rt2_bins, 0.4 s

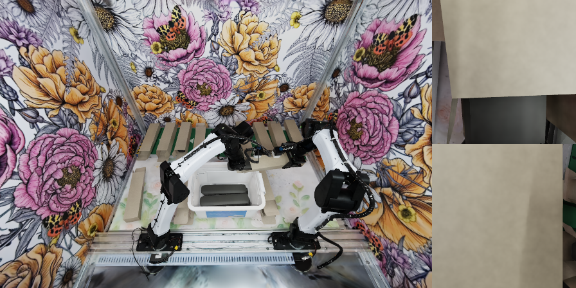R 297 -272 203, 11 45 -89, 97 14 19, 70. L 271 -65 213, 11 -29 -95, -99 -9 -9, 46. Camera -176 30 853, 67 2 -74, 0 -100 -3

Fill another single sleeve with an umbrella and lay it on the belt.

0 128 125 129 128 128 127 85 132 122 129 124 126 128 59
